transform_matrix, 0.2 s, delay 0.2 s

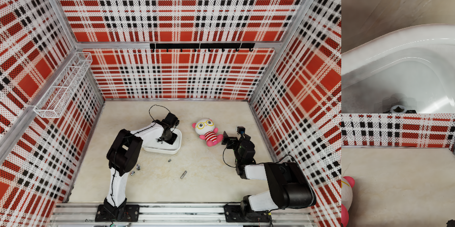R 379 -306 116, 97 -6 -22, -5 -100 4, 87. L 390 57 27, 27 -18 -95, -54 -84 0, 12. Camera -114 51 886, 64 0 -77, 0 -100 0
right matrix: 0.219 -0.055 0.974 0.379 0.026 -0.998 -0.062 -0.306 0.975 0.039 -0.217 0.116; gripper: 0.087
left matrix: 0.797 -0.539 0.273 0.390 -0.509 -0.842 -0.177 0.057 0.326 0.002 -0.946 0.027; gripper: 0.012

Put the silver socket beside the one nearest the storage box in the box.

right matrix: 0.218 -0.054 0.974 0.379 0.026 -0.998 -0.062 -0.305 0.976 0.038 -0.216 0.116
left matrix: 0.798 -0.539 0.271 0.390 -0.509 -0.843 -0.175 0.057 0.323 0.002 -0.947 0.027; gripper: 0.026
